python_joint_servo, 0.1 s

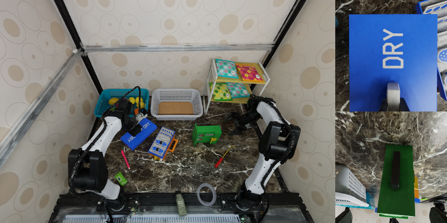R joints -13 113 96 -79 -36 68, 365 -294 140, 4 60 -80, -99 -6 -10, 88. L joints -6 87 71 -53 14 32, 339 228 151, 30 -28 -91, -65 -76 2, 12. Camera -122 65 875, 64 0 -77, 0 -100 0
right.servo_j([-0.233, 1.972, 1.672, -1.380, -0.626, 1.194])
right.gripper.move(0.088)
left.servo_j([-0.105, 1.519, 1.231, -0.927, 0.244, 0.564])
left.gripper.move(0.012)

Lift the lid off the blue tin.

right.gripper.move(0.087)
left.servo_j([0.012, 1.536, 1.227, -0.970, 0.352, 0.836])
left.gripper.move(0.000)
